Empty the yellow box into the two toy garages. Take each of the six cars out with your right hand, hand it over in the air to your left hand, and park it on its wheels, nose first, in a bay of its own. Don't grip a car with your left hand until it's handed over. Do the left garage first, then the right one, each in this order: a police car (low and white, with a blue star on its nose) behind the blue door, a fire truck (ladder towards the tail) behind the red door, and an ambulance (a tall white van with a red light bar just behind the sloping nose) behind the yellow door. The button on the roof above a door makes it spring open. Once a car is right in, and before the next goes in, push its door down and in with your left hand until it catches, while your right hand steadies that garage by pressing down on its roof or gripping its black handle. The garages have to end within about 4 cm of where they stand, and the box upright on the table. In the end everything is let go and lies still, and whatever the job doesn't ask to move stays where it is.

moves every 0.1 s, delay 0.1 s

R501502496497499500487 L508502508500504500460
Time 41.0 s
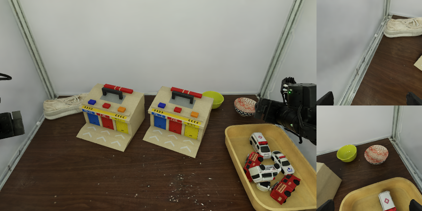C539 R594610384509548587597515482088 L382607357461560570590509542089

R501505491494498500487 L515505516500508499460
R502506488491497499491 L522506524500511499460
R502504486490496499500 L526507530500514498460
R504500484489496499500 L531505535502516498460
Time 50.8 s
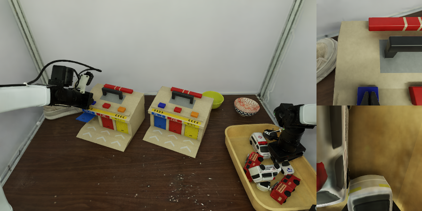C539 R616664369518598502596482520038 L429631420528564571593499464000

R500460503 L503482503503501499500
R501450509505500500490 L503481503503501499500
R501448509505500499490 L504479503503501498500
R501454506504500500490 L504479503504501498500
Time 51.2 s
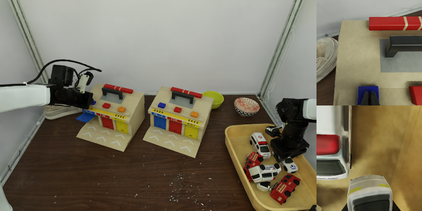C539 R616655368518598501596482520038 L429631420528565571594499465000

R500461504 L504478503504501498500
R500467502 L504477504504501498500
R500469503 L504477504504501498500
R501470505503500500490 L505476504505501498500
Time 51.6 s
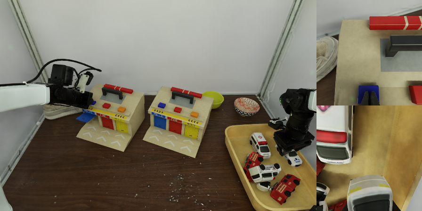C539 R616648368518598500596483520038 L428631420527566570594498465000

R501472506504500499490 L505476504505501498500
R501473506504500499490 L505476505506501498500
R501475506505500500490 L505475505506502498500
R501475506505500500490 L505475505506502498500
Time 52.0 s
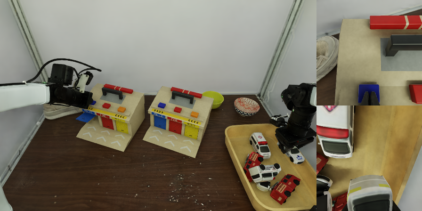C539 R616644368518598499596483520038 L428631420527566570594498465000

R501474507506500500490 L505474505506502498500
R501477507505500500490 L505474505506502498500
R501480508505500500490 L506474505506502498500
R501483507505500500490 L506474505506502498500
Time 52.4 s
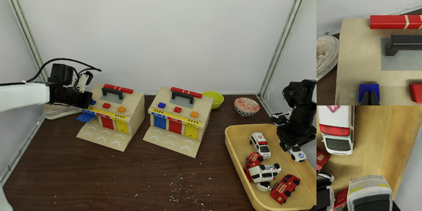C539 R616642368518598499596483520038 L428631420527567570594498465000

R501485507505500499490 L506474505506502498500
R501486508505500499490 L506476505506502498500
R502486508506500499490 L505479504506502498500
R501487508506500500490 L505480505506501498500
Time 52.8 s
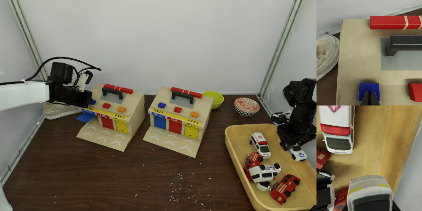C539 R616640368518598499596483520038 L428630419527568568594498465000

R501490505504500500490 L505480506507501498500
R500494503 L505480507507501498500
R501499501 L505480508508501498500
R501502499 L505479509508501498500
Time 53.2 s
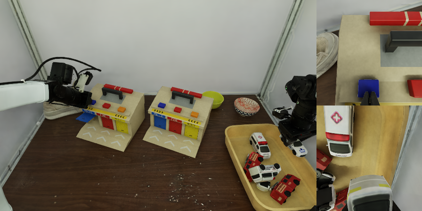C539 R616637370518598504596481520038 L428630418527569568594498465000

R501503499 L504480509508501498500
R501503499 L503483509507501498500
R501503499 L503489507505501498500
R500503499 L503494504503501499500
